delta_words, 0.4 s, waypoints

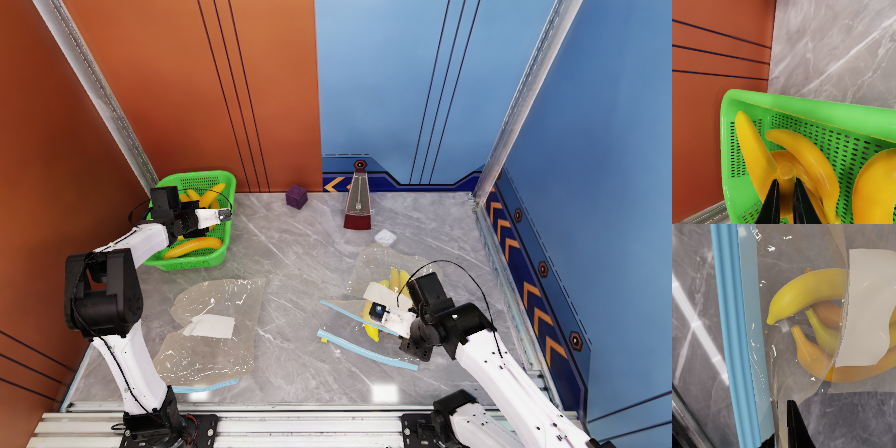R 158 764 311, -20 93 30, 40 -20 90, 7. L -389 753 678, 17 62 77, 13 76 -64, 10. Camera 880, 0 76 65, 100 0 0

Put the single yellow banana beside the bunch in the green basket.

R right 0 tipaway 0 close 7 L left 3 down 28 away 8 tipaway 4 cw 2 close 10
